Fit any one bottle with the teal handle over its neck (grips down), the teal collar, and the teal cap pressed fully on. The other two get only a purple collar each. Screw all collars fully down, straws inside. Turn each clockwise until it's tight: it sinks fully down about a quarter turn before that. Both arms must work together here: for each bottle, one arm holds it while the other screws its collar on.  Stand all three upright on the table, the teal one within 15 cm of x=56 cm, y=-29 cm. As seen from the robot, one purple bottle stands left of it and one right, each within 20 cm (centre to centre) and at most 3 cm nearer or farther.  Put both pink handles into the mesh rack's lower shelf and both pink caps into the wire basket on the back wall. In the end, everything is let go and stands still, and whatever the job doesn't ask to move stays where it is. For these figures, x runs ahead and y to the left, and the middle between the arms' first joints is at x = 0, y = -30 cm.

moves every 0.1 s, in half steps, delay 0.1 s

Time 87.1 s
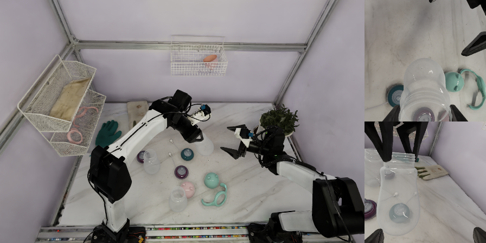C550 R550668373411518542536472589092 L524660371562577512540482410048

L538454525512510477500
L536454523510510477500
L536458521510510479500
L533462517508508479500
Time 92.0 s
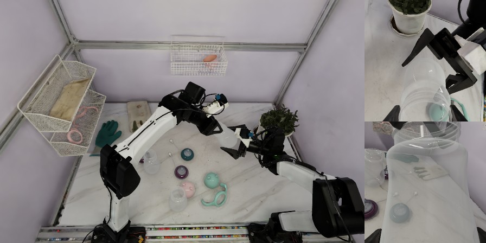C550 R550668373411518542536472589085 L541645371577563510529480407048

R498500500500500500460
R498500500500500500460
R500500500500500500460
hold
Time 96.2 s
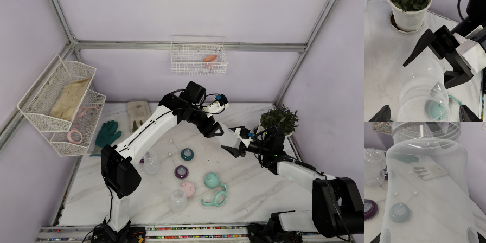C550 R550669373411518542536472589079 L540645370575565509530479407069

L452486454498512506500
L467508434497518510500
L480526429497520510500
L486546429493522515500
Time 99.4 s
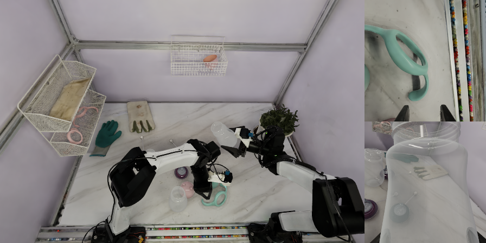C550 R550668373411518542536472589079 L534696322531586460488462408030

L487508491498502506500
L487508491498500506500
L487508491498500506500
L489506493
L496500496
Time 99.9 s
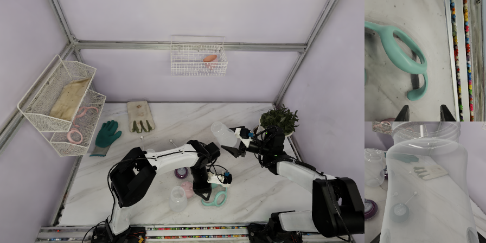C550 R550668373411518542536472589079 L533697321530587460488462408030

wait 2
L504512494
L507526487500500500500
L513538481
L517542485502500496500
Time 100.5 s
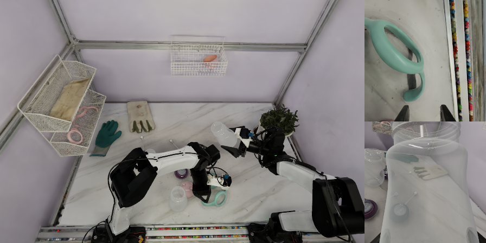C550 R550668373411518542536472589079 L532700319527587459488461409030

L521538492
L520530498504498494500
L522524502504498494500
L520520500
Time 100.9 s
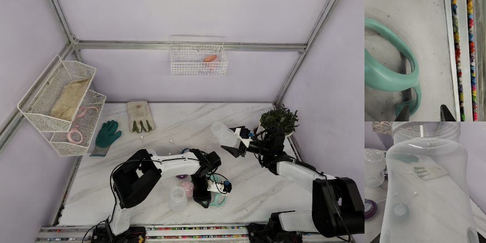C550 R550668373411518542536472589079 L533705316527587459487461409030

L518520501
L514522499
L512518501
L512516501
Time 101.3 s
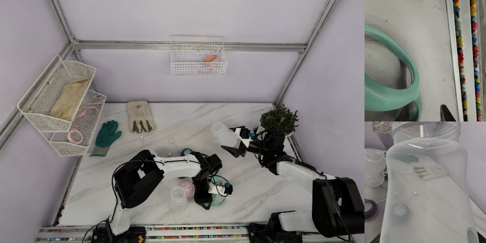C550 R550668373411518542536472589079 L534708315528587459486461409030

L514516501
L512514501
L508510501
L506506504500498500470
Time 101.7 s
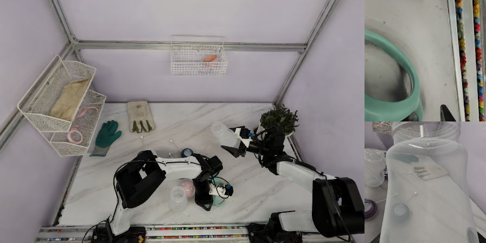C550 R550668373411518542536472589078 L535709315528587459486462409030

L506506506500498500470
L506504506500498498489
L506504506500498498494
L506504504500498500494
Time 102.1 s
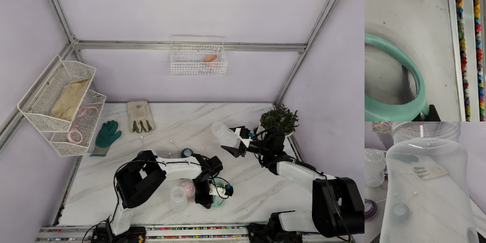C550 R550668373411518542536472589078 L535709315528587459486462409007

L506504504500498500494
L504504504
L504504504
L502504504
L502504504
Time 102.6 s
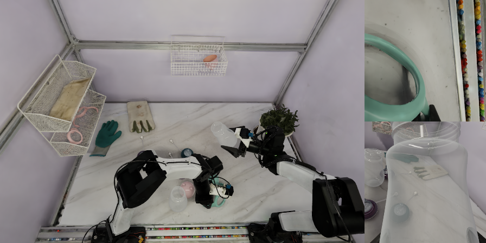C550 R550668373411518542536472589078 L536709315529587459487462409007

L502504502
L502504502
L500504502
L500504502
R486490495495498508490 L494488500
R471482490491496519490 L486474497
R453468484484492531490 L475448492
R440464477477490540490 L463422487
R440466475471490544490 L457396483
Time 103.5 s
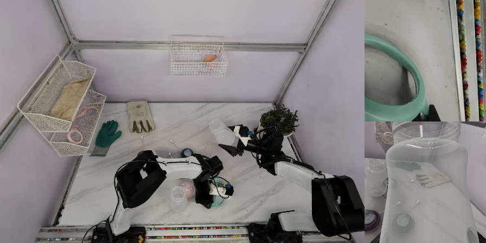C550 R545665372408511539536478591078 L535709315528587459488461409007

R442462477469492545490 L455380484502500494494
R459466483477494538490 L463400487
R460464481477496538490 L477400486497492488494
R458466477475494542490 L490398481495484482494
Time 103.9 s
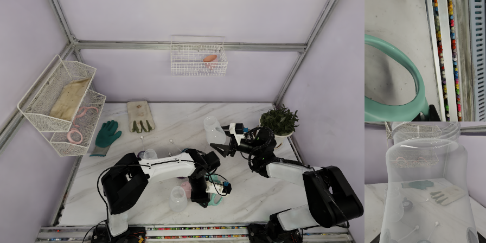C550 R535659368405498531531495595078 L530696312528587460488461409007

R466476479479496534490 L497410482494486480494
R474482478480498532490 L504400478490480473494
R484484477482500530490 L510398471483476469494
R486492481486500523490 L508414473484480473494
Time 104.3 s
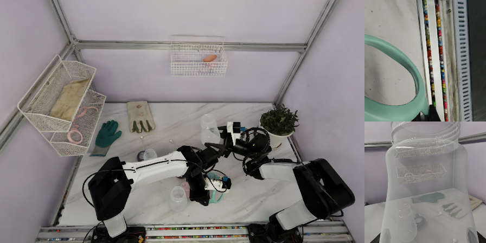C550 R529655365405486528527509596078 L530686310538584461493461408007

R495498486489502517490 L508406473483478467494
R504500496493504511490 L508400473481476463494
R506502498494504506490 L504414478485480469494
R504508498494504504490 L501400484485478463494
